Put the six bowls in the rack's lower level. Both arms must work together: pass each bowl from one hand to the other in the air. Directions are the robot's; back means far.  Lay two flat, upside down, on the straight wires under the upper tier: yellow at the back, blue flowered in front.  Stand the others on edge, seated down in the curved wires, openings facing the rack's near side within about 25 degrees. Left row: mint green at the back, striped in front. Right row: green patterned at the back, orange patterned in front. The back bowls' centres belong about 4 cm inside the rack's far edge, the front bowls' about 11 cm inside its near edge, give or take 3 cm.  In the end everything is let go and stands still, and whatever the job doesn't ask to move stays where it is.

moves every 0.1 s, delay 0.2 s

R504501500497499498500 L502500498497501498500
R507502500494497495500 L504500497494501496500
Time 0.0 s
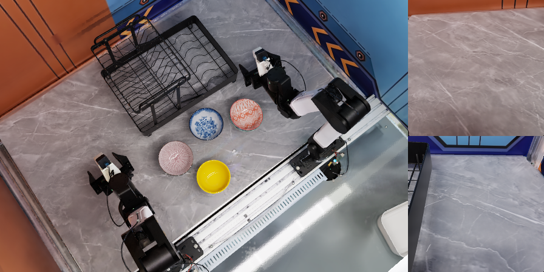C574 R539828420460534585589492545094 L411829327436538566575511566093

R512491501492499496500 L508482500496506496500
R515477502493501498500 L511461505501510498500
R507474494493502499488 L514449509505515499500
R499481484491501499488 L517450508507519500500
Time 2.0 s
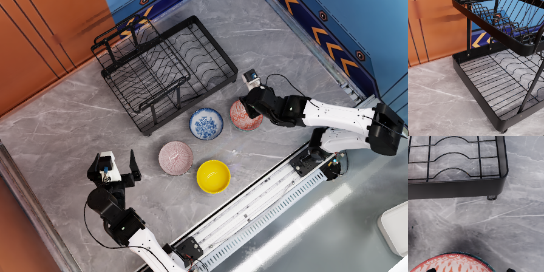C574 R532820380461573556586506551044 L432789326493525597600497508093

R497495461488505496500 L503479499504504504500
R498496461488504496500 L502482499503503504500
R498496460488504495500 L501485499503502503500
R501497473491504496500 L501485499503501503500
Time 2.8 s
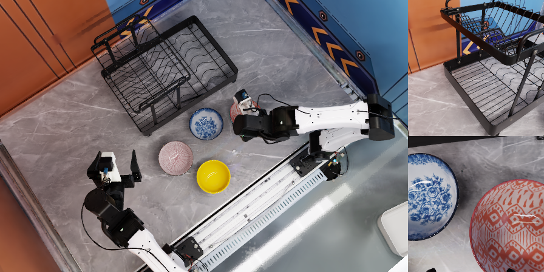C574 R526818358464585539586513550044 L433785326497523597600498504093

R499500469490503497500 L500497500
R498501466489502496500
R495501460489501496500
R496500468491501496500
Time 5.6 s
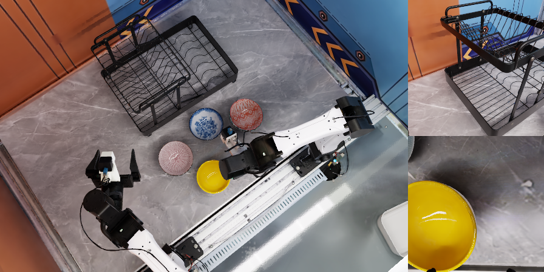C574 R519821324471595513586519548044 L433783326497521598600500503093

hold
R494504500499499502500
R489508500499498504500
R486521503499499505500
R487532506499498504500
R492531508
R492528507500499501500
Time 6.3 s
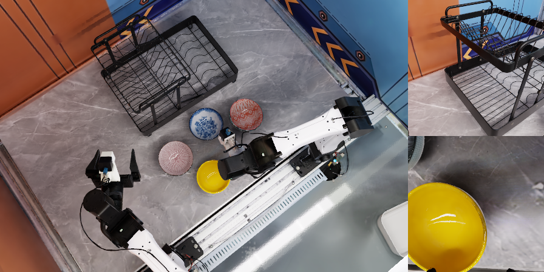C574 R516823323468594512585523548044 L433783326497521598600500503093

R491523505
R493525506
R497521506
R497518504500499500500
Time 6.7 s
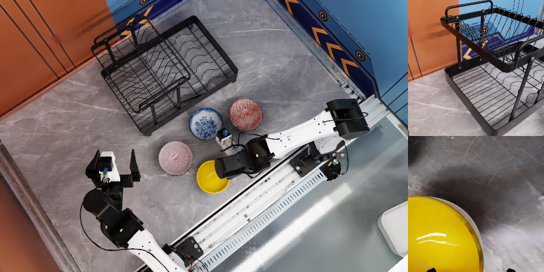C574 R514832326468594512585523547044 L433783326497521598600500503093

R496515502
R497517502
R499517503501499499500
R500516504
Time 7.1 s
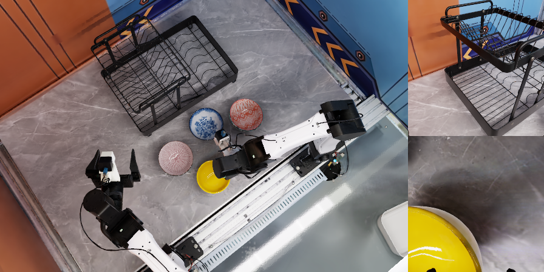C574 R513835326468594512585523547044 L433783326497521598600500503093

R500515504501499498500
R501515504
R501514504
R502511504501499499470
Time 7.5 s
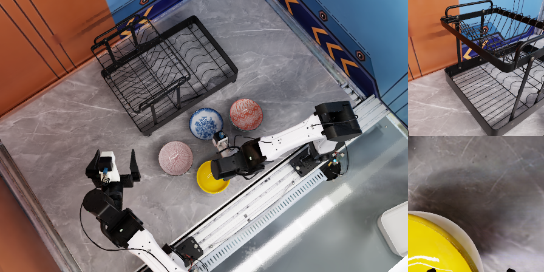C574 R512839326469594512585522547044 L433783326497521598600500503093

R503508504501499499470
R504507505501499499484
R504507505
R504507505
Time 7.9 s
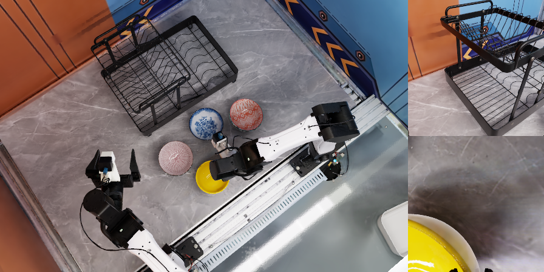C574 R512839325469594512585522547015 L433783326497521598600500503093

R503506504
R502504502500499499486
R500502501500499500486
R501502501500500499495
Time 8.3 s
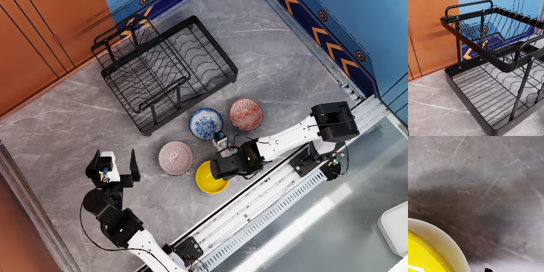C574 R512841326470595512585521548007 L433783326497521598600500503093

R503502501500500499495
R503502501500500499495
R503502501
R503502501
R503502500
R503502500
R503501500
R503501500
R503501500
R503501500
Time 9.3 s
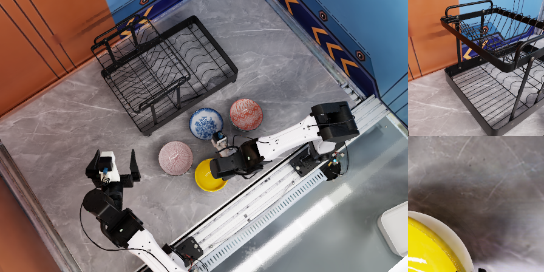C574 R512841326469594512585522549006 L433783326497521598600500503093

R503501500
R503501500
R502501500
R502501500
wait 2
R505496501501500497495 L503499500501500496500
R508491502501500496495 L506499501501501491500
R505477503501500499495 L512498501502502485500
R502463503502499503495 L518497502502503480500
R496451503502497513495 L524496502502505477500
R486441502501495524495 L528496502503506475500
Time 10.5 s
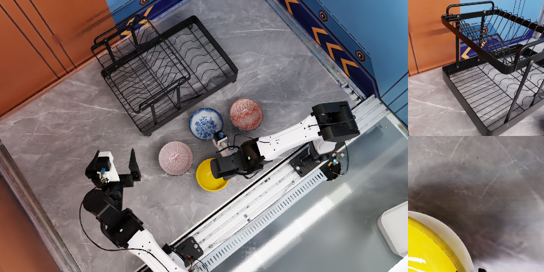C574 R514840327473595513585518549006 L433782326498521598600492504093

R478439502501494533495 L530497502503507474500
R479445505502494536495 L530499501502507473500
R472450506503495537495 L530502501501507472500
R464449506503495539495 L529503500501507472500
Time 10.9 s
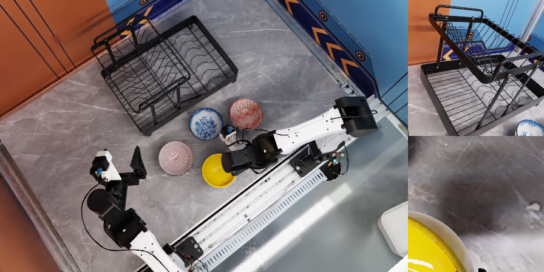C574 R518830329461591512581528552006 L438780327504517598595470501093

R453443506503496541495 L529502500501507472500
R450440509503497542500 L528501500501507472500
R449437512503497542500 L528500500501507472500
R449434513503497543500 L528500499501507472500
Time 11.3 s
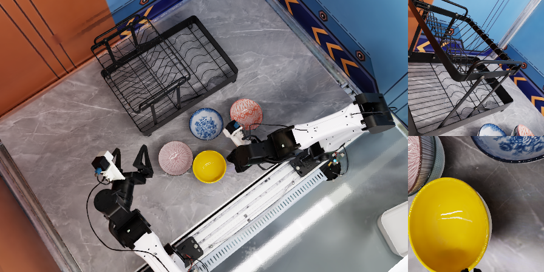C574 R515824331440579510568545558000 L445779327512513598585447497093

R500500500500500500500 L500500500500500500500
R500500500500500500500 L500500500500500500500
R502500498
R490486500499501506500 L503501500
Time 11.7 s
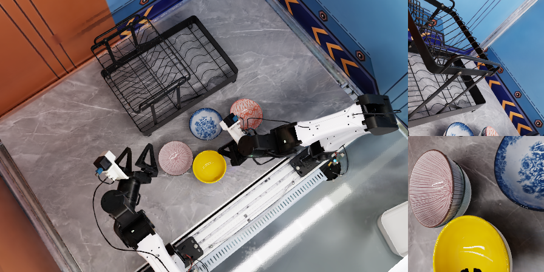C574 R510823335430570512561552560000 L450778327517510598574433493093

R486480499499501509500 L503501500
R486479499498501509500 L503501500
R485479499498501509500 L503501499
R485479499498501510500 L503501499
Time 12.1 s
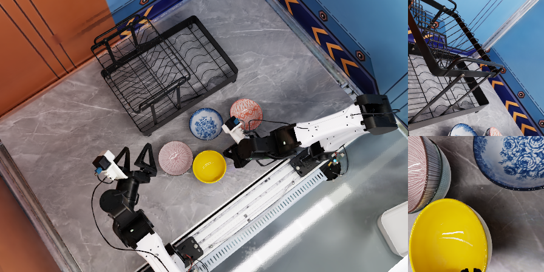C574 R513826335434574512564548560000 L449778328517510598575434494093

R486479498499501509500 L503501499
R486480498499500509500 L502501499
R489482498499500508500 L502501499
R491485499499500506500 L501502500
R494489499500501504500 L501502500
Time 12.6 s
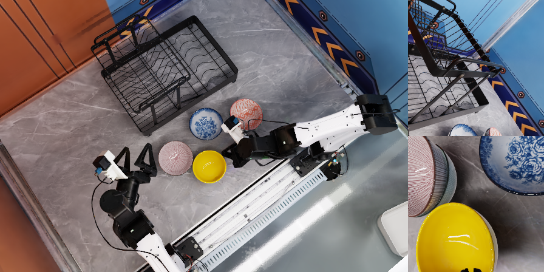C574 R511824335431572511562550560000 L449777327517510598575434494093

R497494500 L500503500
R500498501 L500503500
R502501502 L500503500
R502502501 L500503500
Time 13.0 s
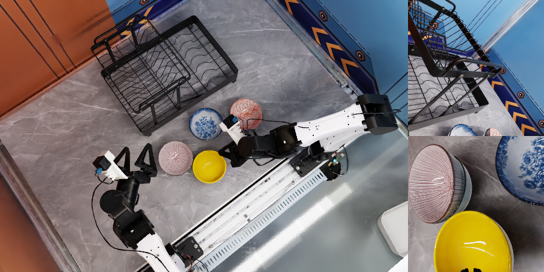C574 R509821334428569511560554559000 L449777327517509598575434493093

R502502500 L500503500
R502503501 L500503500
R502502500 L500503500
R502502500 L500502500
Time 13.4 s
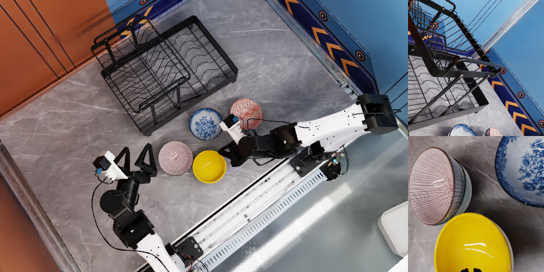C574 R509821335428568512560554559000 L449777327517509598575434493093

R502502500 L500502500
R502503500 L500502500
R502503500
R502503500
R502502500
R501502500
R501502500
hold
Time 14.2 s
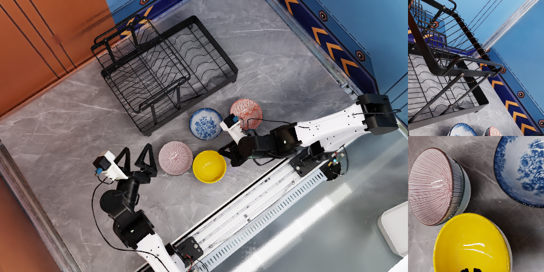C574 R509821335428568512561553559000 L449778327517510598575434494093

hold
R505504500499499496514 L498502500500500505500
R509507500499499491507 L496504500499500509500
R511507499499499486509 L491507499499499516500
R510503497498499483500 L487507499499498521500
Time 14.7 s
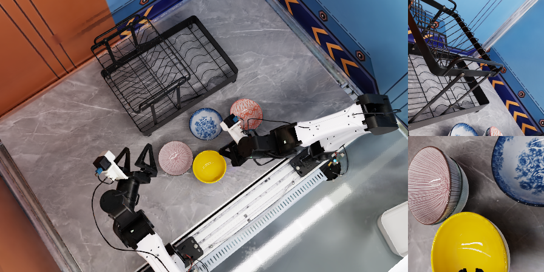C574 R510822335430570512562552559006 L449778327517510598576435494093

R508505496497499480514 L481505499499497525500
R510511496497500477510 L479503499500496528500
R514515497497500474515 L477500499500496529500
R517514498497500473510 L477495499500496530500
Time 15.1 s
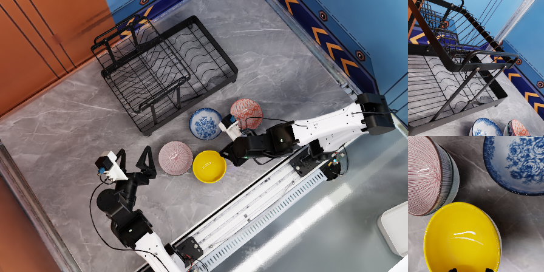C574 R511821334439579511568544559018 L446782327514516598585448496093

R516509499497500476514 L477492499500496530500
R514506499497501479509 L478491499501497528500
R513505499498501483505 L481491499501497524500
R510506499498501487500 L483492499501497520500
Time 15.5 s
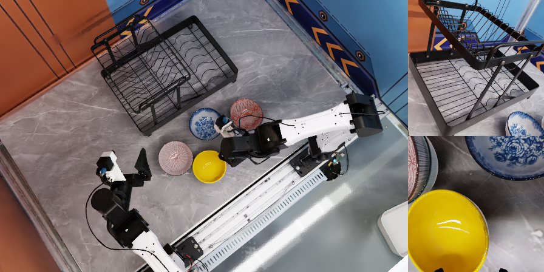C574 R513822334457590510575529559037 L441785326507520598596471499093

R508506500498501490500 L486490499501498517500
R505505500498501492500 L486489499501498515500
R502504500498501494500 L486489500501498514500
R502504500498501495500 L487489500501497512500
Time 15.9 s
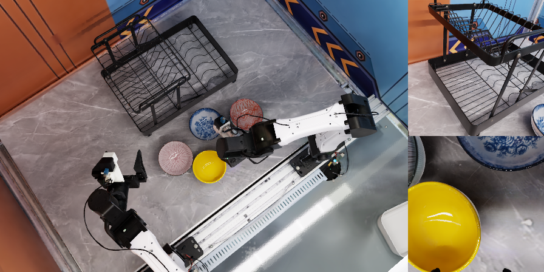C574 R514822333465593510578523559039 L437786326502522597599487501093

R503505500498500495500 L488488500501497510500
R503505500499500496500 L490487500501498507500
R502504500499500496500 L492487501502498505500
R502504500499500496500 L493487501502498504500
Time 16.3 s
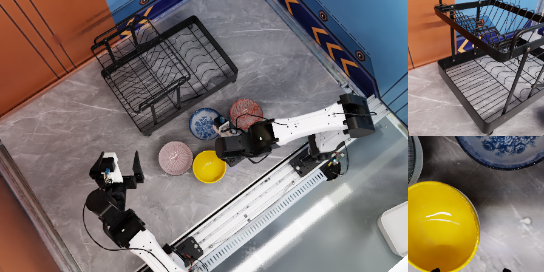C574 R514822333467594510578522558039 L435787325499523597600496502093

R502504499499500497500 L494487501502499503500
R502503500 L495487501502499503500
L495487501502499503500
L496488500502499503500
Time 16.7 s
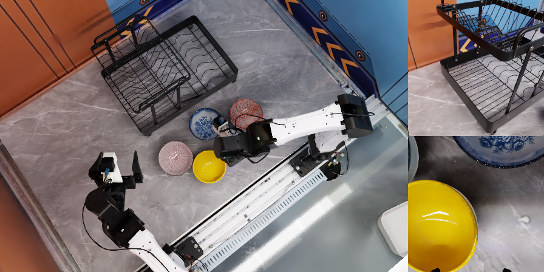C574 R514822333469595509579520558039 L434787325498524597600497502093

L497493500
L498497500
hold
hold
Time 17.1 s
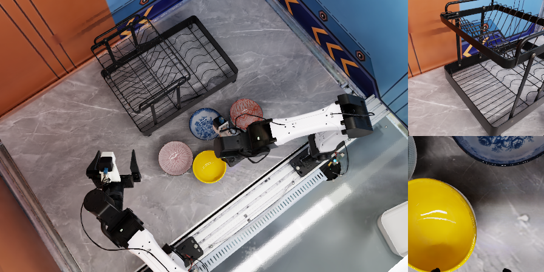C574 R515822333470595509579520558039 L433784326497522597600499503093

R494504501500500502500
R489507502500500504500
R485518505500500504500
R485528508500500504500
R490526507
R492525505
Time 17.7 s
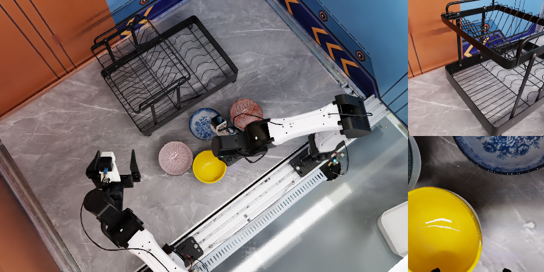C574 R512826335468594509580522556039 L433784326497522597600500503093

R490520502500498503500
R491522502
R494518501
R496515500500499501500
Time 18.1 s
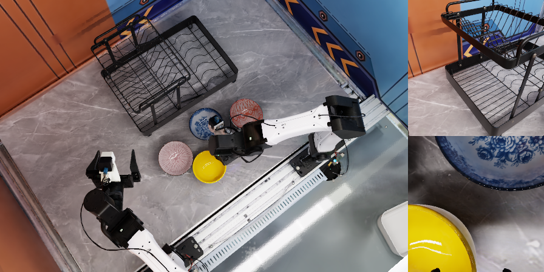C574 R510833337468594509580522556039 L433784326497522597600500503093

R495512499
R496514499
R498515499501499499500
R499514499
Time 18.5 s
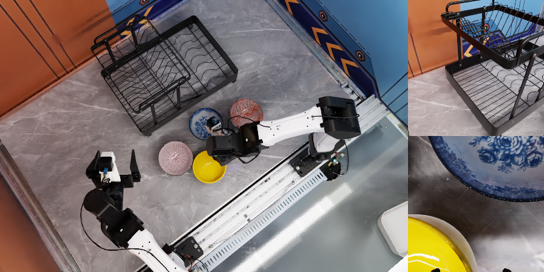C574 R509836337468594509580522556039 L433784326497522597600500503093

R499513499
R499512499501499499500
R500510498
R501509499501499499475
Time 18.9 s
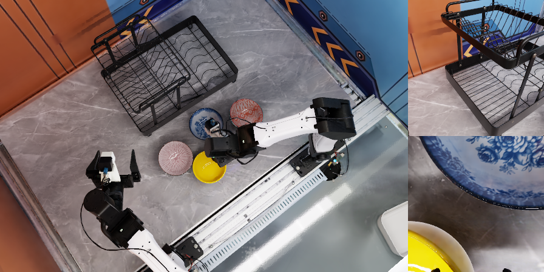C574 R508839337469595509580521556039 L433784326497522597600500503093

R501505499500499500475
R500503499500499501486
R501503499
R501503499
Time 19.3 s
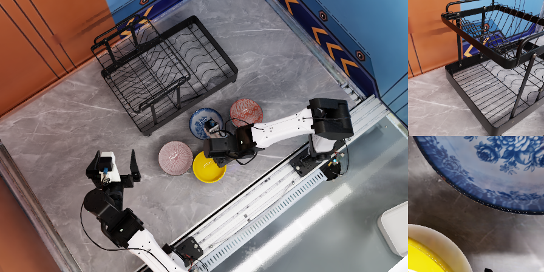C574 R508841337470595509581520556015 L433784326497522597600500503093

R502504499
R502503499501499500486
R501501499501499500486
R501500501501500500493
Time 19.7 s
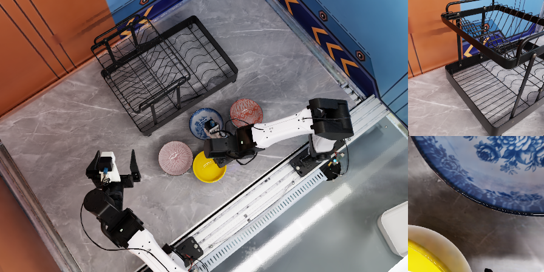C574 R508841337470595509580520556011 L433784326497522597600500503093

R502501502501501500495
R502501502501501500495
R502501502501500500495
R502501502
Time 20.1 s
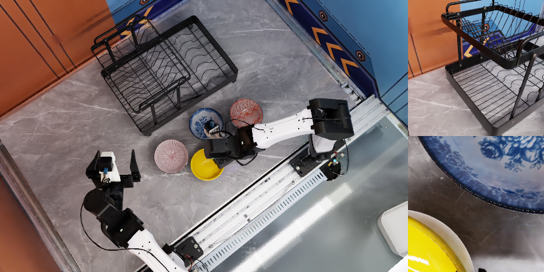C574 R508841336469595508580521557007 L433784326497522598600500503093

R502500502
R502501501
R502500501
R502500501
R502500501
R502500501
R502500501
R502500501
R502500501
R502501501
R502501501
hold
R506496501500501497495 L504499500501501495500
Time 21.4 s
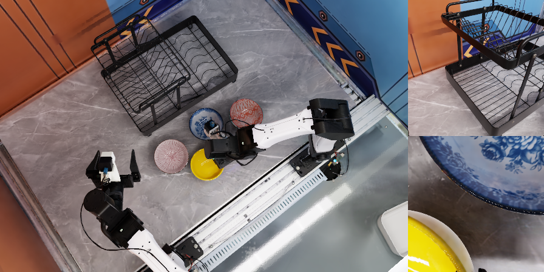C574 R507841336468594509579521557007 L433784326497522598600500503093

R509492501500501495495 L507497501502502491500
R505478501501500499495 L514496502502504484500
R499464499500499503495 L520495503503506478500
R491452498500498512495 L525494503503507474500
R481441496500496523495 L528493504504508473500
R477439495500495530495 L530493503504509472500
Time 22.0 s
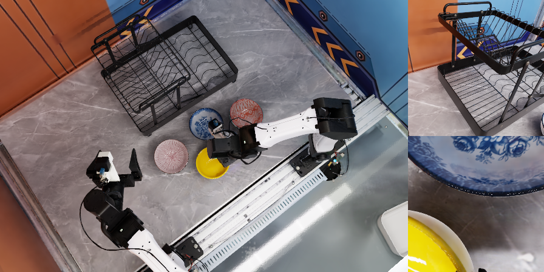C574 R513839338474596512580515558007 L434783326500520598599487502093

R480444496500494532495 L530494502503509471500
R479453496501494532495 L530498501502509470500
R475455496501494532495 L530500500501509470500
R467450497501494535495 L529500500501509470500
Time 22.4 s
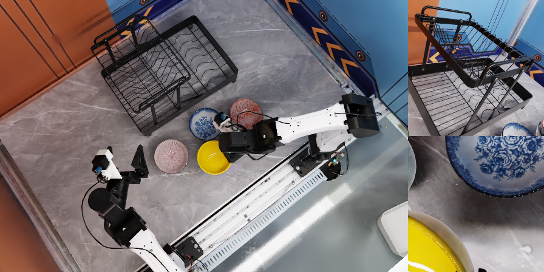C574 R513826339455588513574529561007 L441778328511513598593464495093

R461445499501494537495 L528498499501509470500
R457440501501494539495 L528497499501509470500
R456437503501494540495 L528497498501510470500
R456434505502495541495 L527496498501510471500
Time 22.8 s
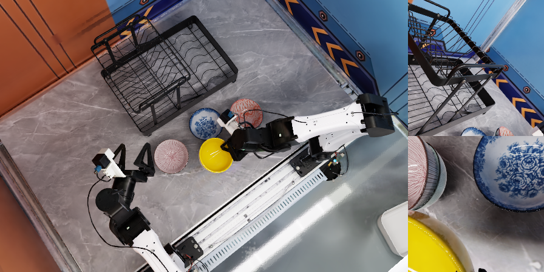C574 R511820340437577513563541566007 L448776329521506598579441487093

R457430505502494542495 L526495497500509471500
R463437500501494535495 L520497497500507479500
R465432500501494536495 L519497497500507479500
R467428500501493538495 L519498497500507477500
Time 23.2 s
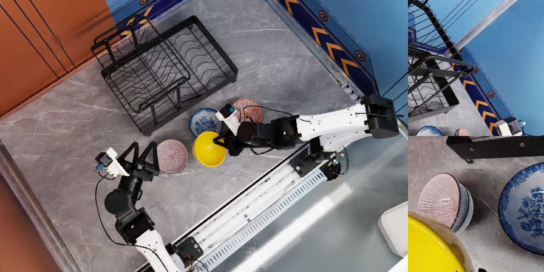C574 R504814344421560515552551569007 L455774329530498596560423480093

R470424501502492541495 L523498497499508473500
R475431499501493536495 L516500497499505479500
R477425497502492537495 L514498497499504479500
R478420496503492540495 L514497497500505477500
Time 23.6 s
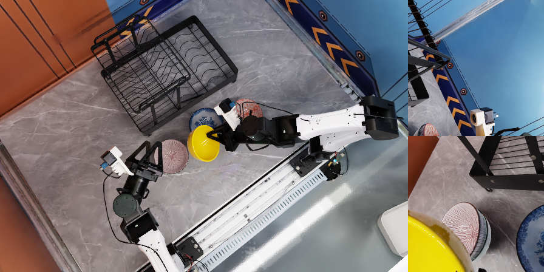C574 R499808347412544515541557572007 L462772329536490593542413475093

R482428496502492535495 L512500498500504481500
R483426497503492536495 L512500498499504479500
R484424497504492538495 L512501498499504479500
R484422498504492540495 L515503498498506478500
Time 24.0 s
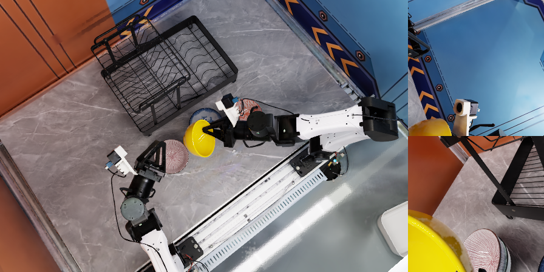C574 R496799348405526514528561574007 L466769328539483590525407471093

R488429495504492535495 L510506499498504483500
R491427495504492535495 L505507499497502487500
R494427494505492535495 L502508499497501490500
R495430496505492534495 L503510500497501492500
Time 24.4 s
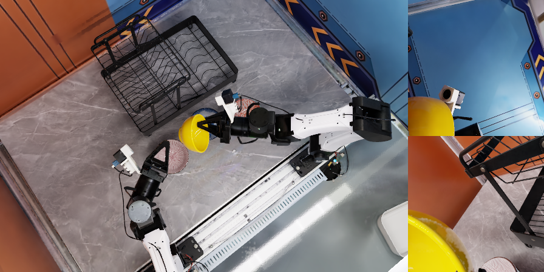C574 R491792350401509512515564576007 L471768328542476588508405470093

R498437494505493530495 L503511500497501494500
R499440495505493529495 L501512501497500495500
R500442495505494528495 L500512501497499496500
R499446497505494527495 L500513501496499496500
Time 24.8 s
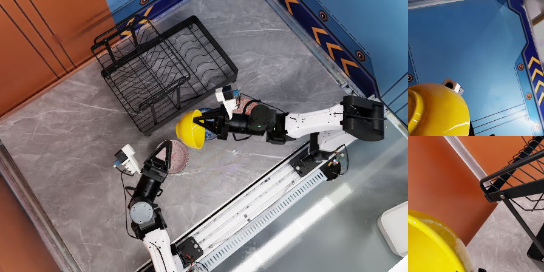C574 R489786351401494511504563577007 L472767328542474587503405470093

R500447496505494525495 L500513500496499497500
R500449496505494524495 L499513500496499497500
R500450496505495522495 L499510500497500497500
R500452495505495521495 L500506500
